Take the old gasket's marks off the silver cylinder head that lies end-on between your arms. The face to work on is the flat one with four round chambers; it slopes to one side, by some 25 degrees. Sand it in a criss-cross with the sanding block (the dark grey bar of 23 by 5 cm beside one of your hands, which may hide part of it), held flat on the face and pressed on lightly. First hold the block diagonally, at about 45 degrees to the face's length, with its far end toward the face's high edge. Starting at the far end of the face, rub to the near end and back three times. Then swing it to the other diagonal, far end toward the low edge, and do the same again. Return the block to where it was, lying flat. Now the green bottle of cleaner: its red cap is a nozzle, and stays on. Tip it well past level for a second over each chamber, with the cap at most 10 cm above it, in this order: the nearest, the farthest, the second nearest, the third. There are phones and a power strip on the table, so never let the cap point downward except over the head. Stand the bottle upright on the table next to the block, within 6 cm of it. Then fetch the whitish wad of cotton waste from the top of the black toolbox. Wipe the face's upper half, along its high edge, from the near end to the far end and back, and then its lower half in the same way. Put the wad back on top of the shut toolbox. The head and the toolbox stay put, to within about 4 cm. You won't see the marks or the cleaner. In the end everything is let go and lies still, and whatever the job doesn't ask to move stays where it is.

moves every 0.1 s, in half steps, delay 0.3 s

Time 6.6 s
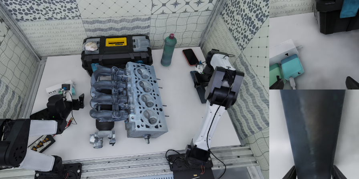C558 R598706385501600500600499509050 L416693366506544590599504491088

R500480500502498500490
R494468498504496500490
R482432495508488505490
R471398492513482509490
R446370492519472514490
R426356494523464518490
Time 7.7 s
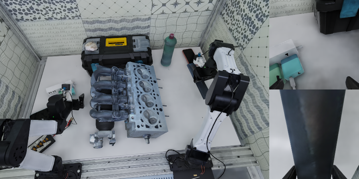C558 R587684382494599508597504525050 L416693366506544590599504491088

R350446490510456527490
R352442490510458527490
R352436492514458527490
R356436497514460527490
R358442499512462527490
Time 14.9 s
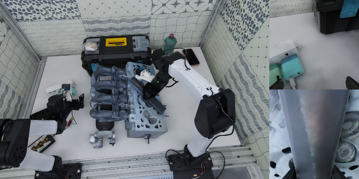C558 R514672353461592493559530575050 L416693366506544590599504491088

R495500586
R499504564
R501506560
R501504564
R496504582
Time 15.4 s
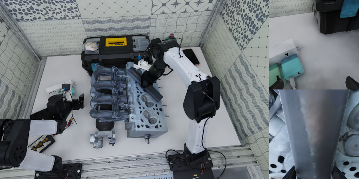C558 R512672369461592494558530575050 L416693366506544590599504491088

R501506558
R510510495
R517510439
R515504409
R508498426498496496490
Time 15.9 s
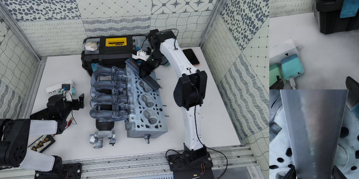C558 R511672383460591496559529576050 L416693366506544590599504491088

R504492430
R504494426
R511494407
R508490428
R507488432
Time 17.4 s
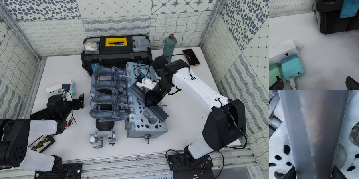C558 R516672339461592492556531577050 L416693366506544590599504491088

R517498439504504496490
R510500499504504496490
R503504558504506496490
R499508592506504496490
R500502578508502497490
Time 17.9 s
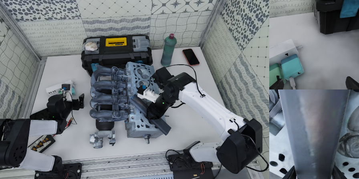C558 R517672325460591491555532577050 L416693366506544590599504491088

R498502576510498499490
R496500580508496499490
R494502596508496499490
R498504574508498499490
R499502568506496498490
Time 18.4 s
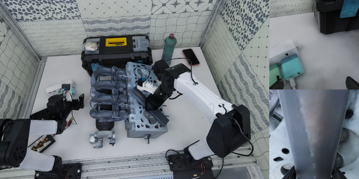C558 R516672337461592492558532575050 L416693366506544590599504491088

R498500572506496498490
R495500594506496498490
R500504570
R503504568
R500500570
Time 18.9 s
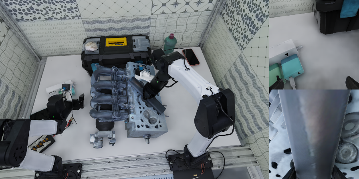C558 R514672353461592493558531575050 L416693366506544590599504491088

R497496588
R501500564
R505504561
R505504563
R500504582
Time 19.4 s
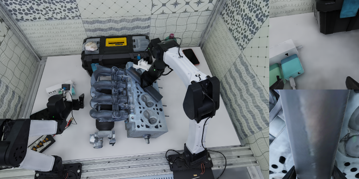C558 R512672369460592494558530576050 L416693366506544590599504491088

R503506558
R514510495
R519510439
R517506411
R510498429
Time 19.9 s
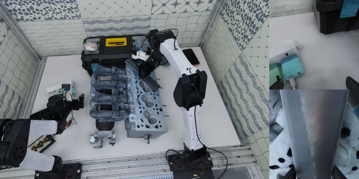C558 R511672383460591496558529576050 L416693366506544590599504491088

R503496432
R506498428
R511500411
R506496430
R505496434
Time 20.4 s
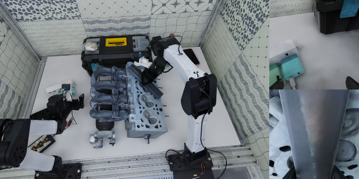C558 R513673370460592494558530576050 L416693366506544590599504491088

R509498431
R515500413
R509498433
R509500435
R513502433
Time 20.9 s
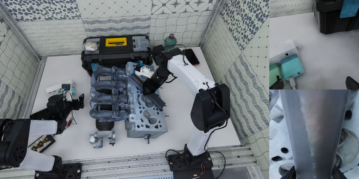C558 R515673355460592494557530576050 L416693366506544590599504491088

R519504415
R513498433
R513496435
R515498433
R519502415
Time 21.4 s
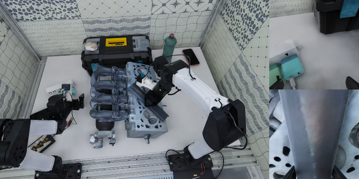C558 R516673340460591493556530577050 L416693366506544590599504491088

R517500433
R510504497502504496490
R505506559504506496490
R499508592504506496490
R500502576506502498490
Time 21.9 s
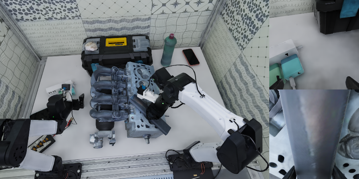C558 R517672325460591492555531577050 L416693366506544590599504491088

R498502574506498498490
R496498576508496499490
R493498594508496499490
R498502572506498498490
R500500570506496498490
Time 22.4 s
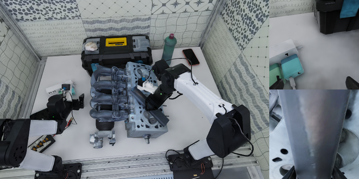C558 R516673338461592492559531575050 L416693366506544590599504491088

R498498574506496498490
R495498592506496500490
R501498568
R503496566
R500494570
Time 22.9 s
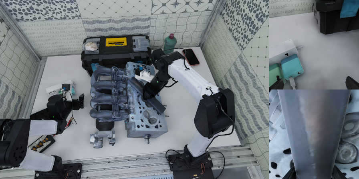C558 R514672353461592493558531575050 L416693366506544590599504491088

R496492582
R501496562
R506496549
R505496541
R503496540
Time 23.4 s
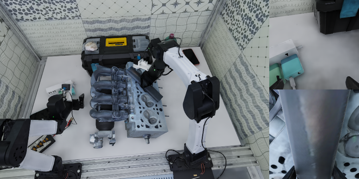C558 R512672369461592494558530576050 L416693366506544590599504491088

R505498535
R508498525
R509498517
R509498515
R509498513
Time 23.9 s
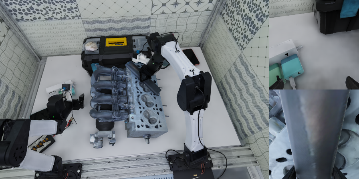C558 R511672378460592495558529576050 L416693366506544590599504491088

R509498517
R509500517
R509500515
R509498509
R510500505
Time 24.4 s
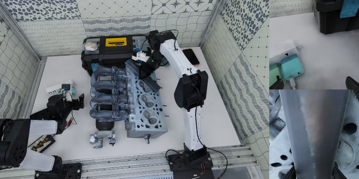C558 R510672381460592495558529576050 L416693366506544590599504491088

R510498501
R510498501
R500500500
hold
hold
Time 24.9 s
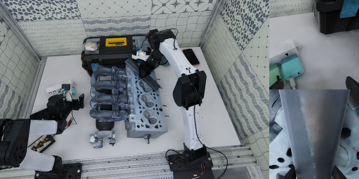C558 R510672383460592495558529576050 L416693366506544590599504491088

hold
R504500500
hold
hold
hold
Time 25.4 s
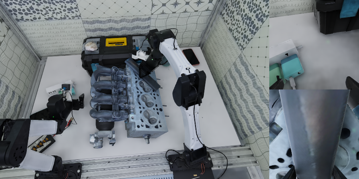C558 R510672383460592494557529576050 L416693366506544590599504491088

R506506480494516500490
R509510461488530497490
R512512445480544494490
R509510441478550494490
R504510454479554492490
R501514464479556492490
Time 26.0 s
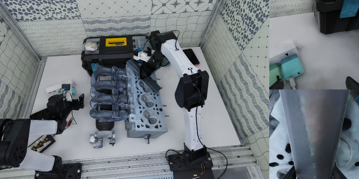C558 R512673380460591494563532571050 L416693366506544590599504491088

R497508482469578492490
R497506488457600489490
R496502494449618488490
R496500494445628488490
R496500504453610488490
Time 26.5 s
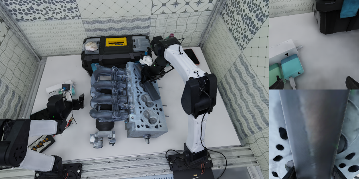C558 R514673372461592493583539539050 L416693366506544590599504491088

R495498512461590491490
R494498528469574492490
R493500540475566492490
R495502542477558492490
R499504540479554492490
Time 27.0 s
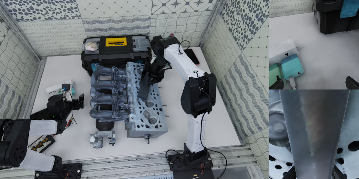C558 R513673373462592492589535471050 L416693366506544590599504491088

R501506534482542495490
R502510524486532495490
R507510485490522495490
R510512447494514496490
R514510419496510494490
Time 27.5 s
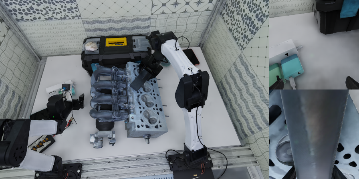C558 R511672380461592492577528443050 L416693366506544590599504491088

R507504430498504494490
R501500432
R500502430
R503502410
R502498428
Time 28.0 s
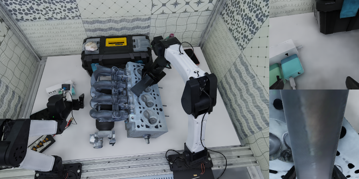C558 R514673371461592491572525435050 L416693366506544590599504491088

R502496430
R506500428
R509498410
R506498428
R505500432
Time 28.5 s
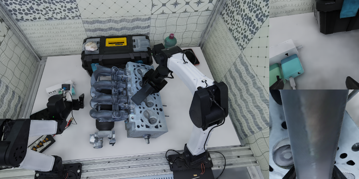C558 R514673358461592492573525436050 L416693366506544590599504491088

R509504431
R511504415
R507502430
R507504432
R511504433502506496490
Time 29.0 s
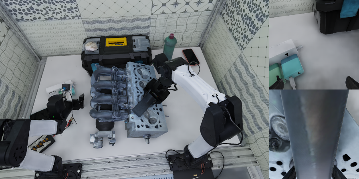C558 R516673343461592492573525436050 L416693366506544590599504491088

R515504417502506498490
R511504433
R506504496502506496490
R500506552502506496490
R493508590504504498490
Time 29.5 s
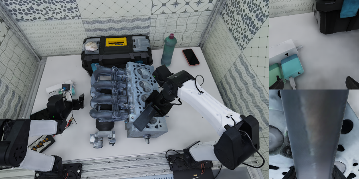C558 R517672327461592491574525437050 L416693366506544590599504491088

R494502576508502499490
R492502572508498501490
R494504576508498499490
R491504592508498499490
R494506572508498501490
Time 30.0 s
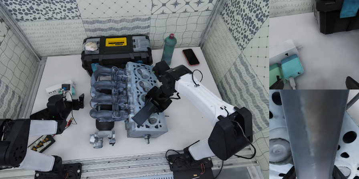C558 R516672334462592490572522434050 L416693366506544590599504491088

R494508570508498499490
R496506574506498498490
R493506590506498498490
R496508570506498498490
R499510566
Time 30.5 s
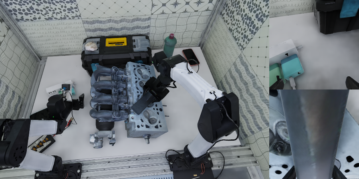C558 R515672348462592490572523434050 L416693366506544590599504491088

R498506570
R493506586
R497508564
R499512558
R501508560
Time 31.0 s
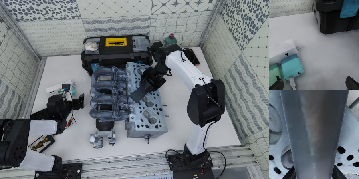C558 R513672364461592492572525435050 L416693366506544590599504491088

R498508580
R499510560
R508514495
R517512435494498494490
R518506403495498492490
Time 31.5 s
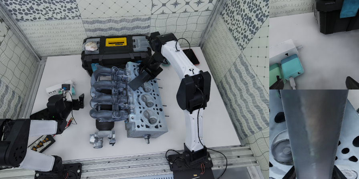C558 R510672380460591494572527436050 L416693366506544590599504491088

R510500421497498492490
R502496426
R500496426
R505496408
R504492426
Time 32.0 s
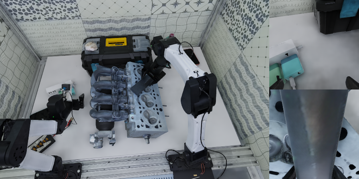C558 R514673371461592492572524435050 L416693366506544590599504491088

R503490432
R506492430
R511494415
R508494428
R505492434
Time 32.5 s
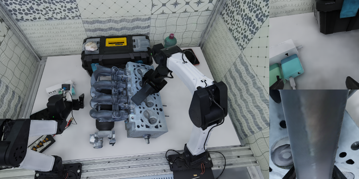C558 R514673357462592491573524436050 L416693366506544590599504491088

R507496434506504500490
R510498419506504500490
R509492435
R507494436
R509498437506504498490
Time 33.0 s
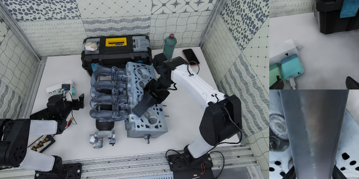C558 R516673342462592490573523436050 L416693366506544590599504491088

R510504419504504498490
R511502439504504498490
R506502500506506498490
R502508556506508498490
R495510590506506498490
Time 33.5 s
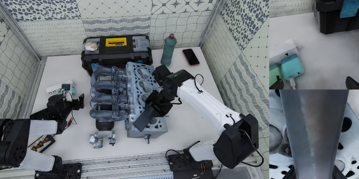C558 R517672326462592489574524437050 L416693366506544590599504491088

R492502580510502501490
R488500577512498501490
R490498577510496501490
R491500594508498501490
R496502574508498501490
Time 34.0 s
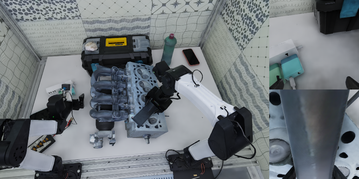C558 R517673334462592489572522434050 L416693366506544590599504491088

R496500570506498498490
R494500570506498498490
R493500588506498498490
R497504566506498498490
R499504566
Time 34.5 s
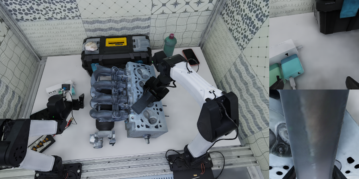C558 R515672349462592490572523435050 L416693366506544590599504491088

R499504566
R495504584
R499506564
R501510560
R501506560
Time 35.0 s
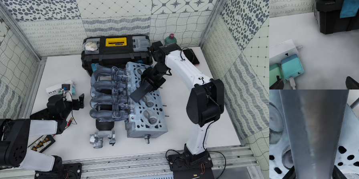C558 R512672364461592491572524435050 L416693366506544590599504491088

R498506580
R499506558
R510508495
R519506433494500494490
R520502403496500494490
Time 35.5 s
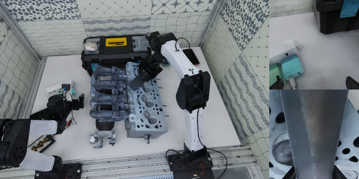C558 R510672380460591494572527436050 L416693366506544590599504491088

R510494421498498494490
R502492428
R500494430
R505494412
R502494430
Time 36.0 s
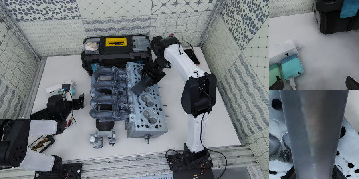C558 R514673371462592491572523435050 L416693366506544590599504491088

R501494434
R503498432
R509498414
R506494430
R505492434
